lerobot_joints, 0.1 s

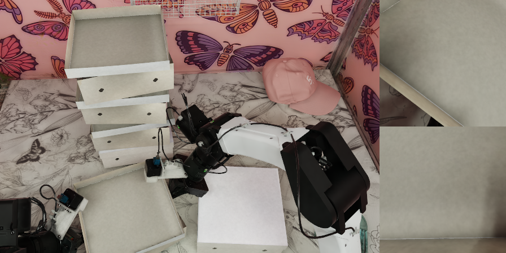R joints 39 119 83 -45 -36 -62, 262 36 63, -27 55 -79, 95 28 -13, 0. L joints 4 29 13 -44 30 25, 157 227 64, 47 -48 -74, -55 -82 18, 0. Camera -117 1 803, 62 -1 -78, 0 -100 1
{"right_j1.pos": 39.3, "right_j2.pos": 119.1, "right_j3.pos": 83.4, "right_j4.pos": -44.8, "right_j5.pos": -36.0, "right_j6.pos": -61.9, "right_grip.pos": 0, "left_j1.pos": 3.9, "left_j2.pos": 29.4, "left_j3.pos": 13.2, "left_j4.pos": -44.0, "left_j5.pos": 29.6, "left_j6.pos": 25.2, "left_grip.pos": 0}

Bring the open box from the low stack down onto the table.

{"right_j1.pos": 39.8, "right_j2.pos": 120.3, "right_j3.pos": 82.8, "right_j4.pos": -41.6, "right_j5.pos": -35.5, "right_j6.pos": -63.8, "right_grip.pos": 0, "left_j1.pos": 4.8, "left_j2.pos": 28.9, "left_j3.pos": 10.8, "left_j4.pos": -44.4, "left_j5.pos": 31.9, "left_j6.pos": 27.5, "left_grip.pos": 0}
